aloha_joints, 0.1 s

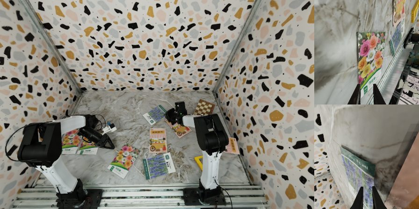R joints 12 120 67 7 -21 73, 484 -142 21, 56 49 -67, -54 -40 -74, 14. L joints 0 107 61 -66 44 33, 237 189 55, -27 -71 -66, -27 -60 75, 18. Camera -57 -59 797, 64 -2 -77, -1 -100 1
[0.005, 1.872, 1.057, -1.146, 0.773, 0.570, 0.19, 0.201, 2.091, 1.166, 0.128, -0.371, 1.269, 0.15]

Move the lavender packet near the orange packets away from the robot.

[-0.027, 1.950, 1.074, -1.224, 0.766, 0.691, 0.20, 0.195, 2.055, 1.154, 0.145, -0.365, 1.262, 0.16]
